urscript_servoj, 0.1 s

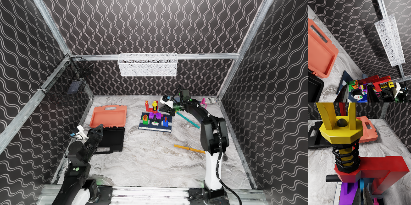R joints 12 122 98 -28 -58 -52, 467 -60 170, 13 90 -42, 99 -12 5, 5. L joints 2 34 13 17 10 -62, 293 285 224, 99 -14 -9, 1 -47 88, 28. Camera -82 -44 870, 66 4 -75, 3 -100 -3
servoj([0.2130, 2.1362, 1.7052, -0.4892, -1.0187, -0.9074]) # right
rq_move(242) # right
servoj([0.0283, 0.6010, 0.2232, 0.3005, 0.1819, -1.0806]) # left
rq_move(180) # left

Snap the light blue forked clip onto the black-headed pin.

servoj([0.2105, 2.1419, 1.7050, -0.5179, -1.0057, -0.9110]) # right
rq_move(255) # right
rq_move(179) # left
